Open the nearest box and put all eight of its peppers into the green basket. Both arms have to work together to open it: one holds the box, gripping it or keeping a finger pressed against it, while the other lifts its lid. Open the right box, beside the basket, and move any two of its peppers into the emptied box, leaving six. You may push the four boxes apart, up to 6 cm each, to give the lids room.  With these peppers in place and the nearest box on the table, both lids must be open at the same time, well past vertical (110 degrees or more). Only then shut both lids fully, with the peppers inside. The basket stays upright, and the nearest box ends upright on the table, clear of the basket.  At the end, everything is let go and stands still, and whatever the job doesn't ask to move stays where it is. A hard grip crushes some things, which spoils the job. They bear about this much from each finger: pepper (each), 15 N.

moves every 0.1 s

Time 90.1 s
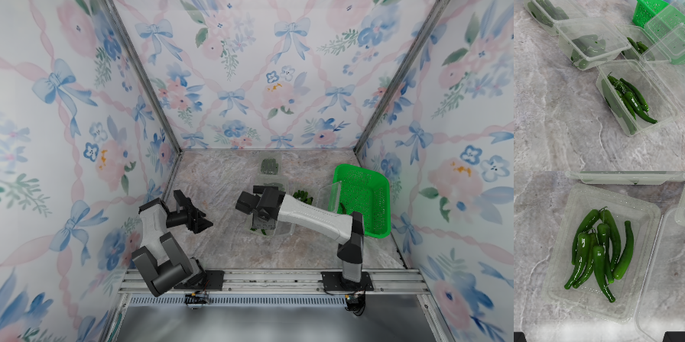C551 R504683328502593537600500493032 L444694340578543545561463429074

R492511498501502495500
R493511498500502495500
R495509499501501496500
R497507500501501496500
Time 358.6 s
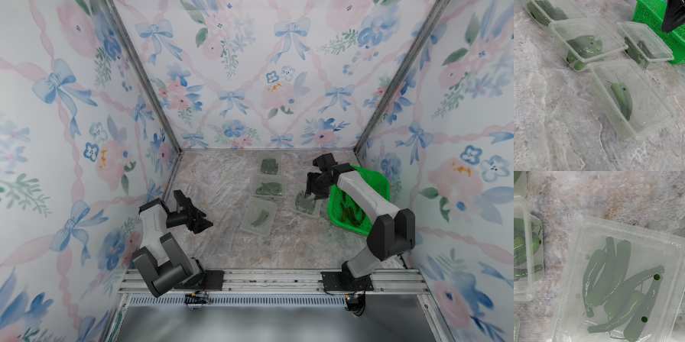C551 R561693367484593533597521488046 L444694340578543545560464429074

R461450478510492502527
R461451481511492502514
R461453481511491502500
R461455481511490502500
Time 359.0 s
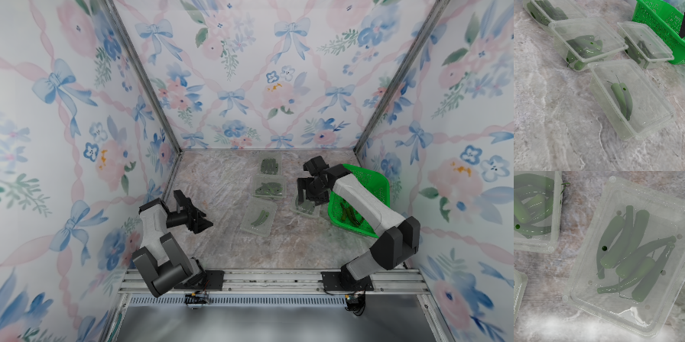C551 R553686354491595530600508503074 L444694340578543545560464429074

R460457479511489501500
R460458478511489502500
R459460476512492504500
R460462477513496507500
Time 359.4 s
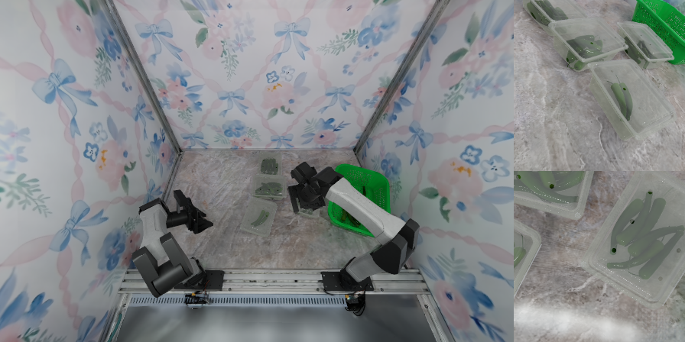C551 R547681344498595530598496517074 L444694340578543545560464429074

R466466486513500511500
R466468489513502513500
R465469492512503515500
R463470491511503515500
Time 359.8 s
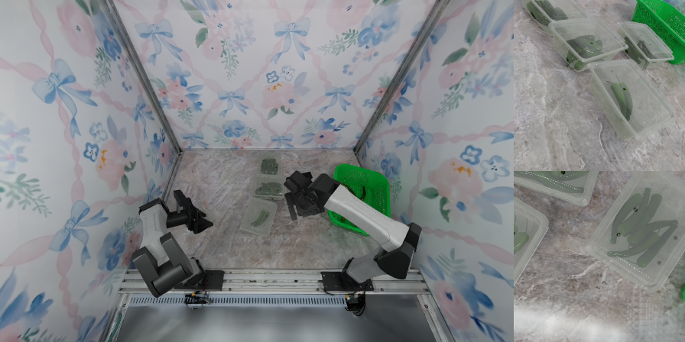C551 R544677336505593536597486521074 L444694340578543545560464429074

R462471492510502517500
R464472494510503518500
R466474496509503518500
R465474496508502518500
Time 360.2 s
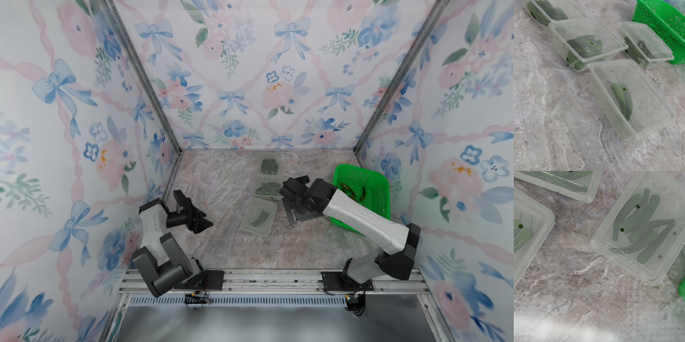C551 R542676333508591540596482521074 L444694340578543545560464429074

R464474496507502519500
R464474496507502520500
R464476496506502519500
R465477496505501519500
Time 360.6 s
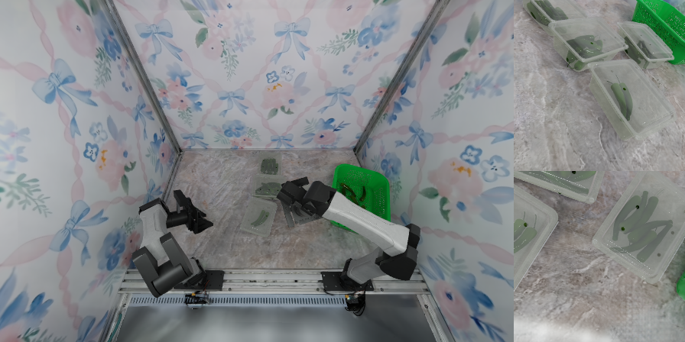C551 R541674331509590543596481520074 L444694340578543545560464429074

R466478498505501520500
R467481500504502520500
R467482501504502520500
R467482501503501520500
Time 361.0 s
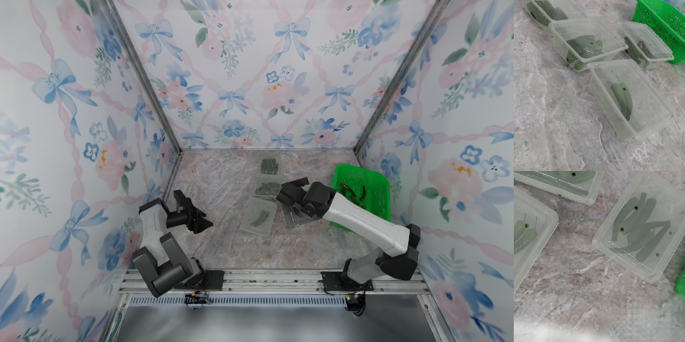C551 R541673330509589544596480520074 L444694340578543545560464429074

R467482501503501520500
R467482501503500520500
R469484501503500519500
R473487501502500516500
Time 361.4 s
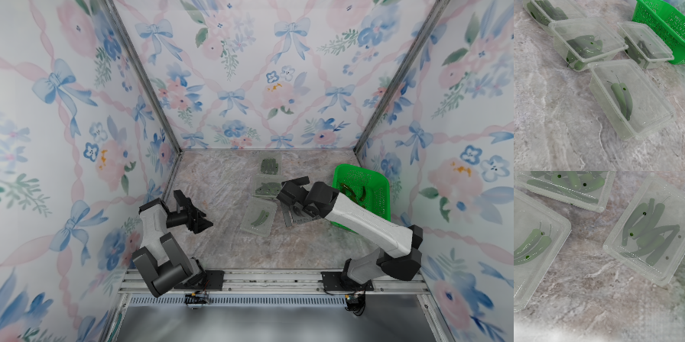C551 R537670330502589546598488518074 L444694340578543545560464429074

R480492501501500512500
R486496502500499507500
R493500502500499503500
R498501501
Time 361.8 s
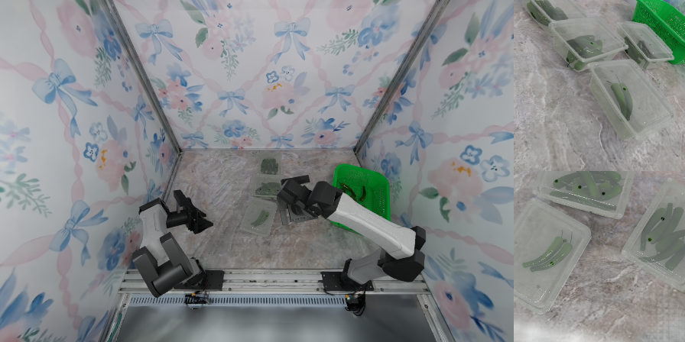C551 R532668331494588547598497518074 L444694340578543545560464429074

hold
R502501500
R502501500
R503501500
R502501500
R502501500
R502501500
R502501500
R502501500
R502501500
R502501500
R502501500
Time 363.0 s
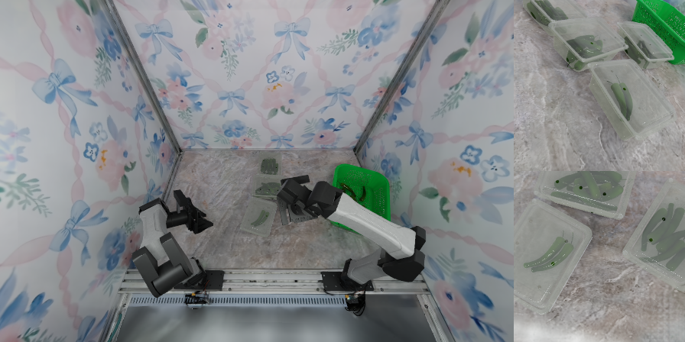C551 R532668331494588547598497518074 L444694340578543545560464429074

hold
hold
hold
hold
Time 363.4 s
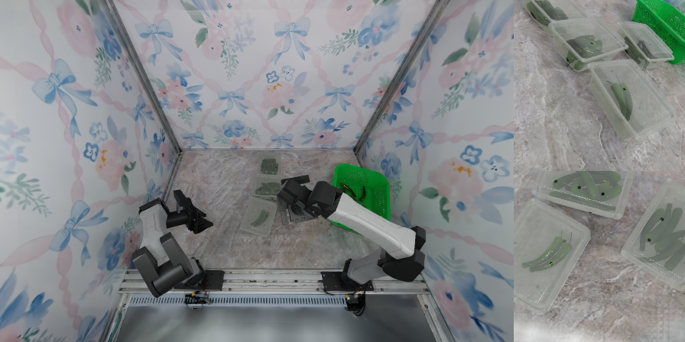C551 R533668331494588547598497518074 L444694340578543545560464429074

hold
hold
hold
hold
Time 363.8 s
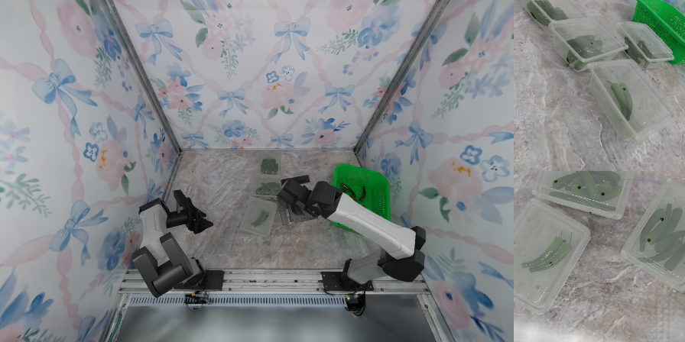C551 R533668331494588547598497518074 L444694340578543545560464429074

done
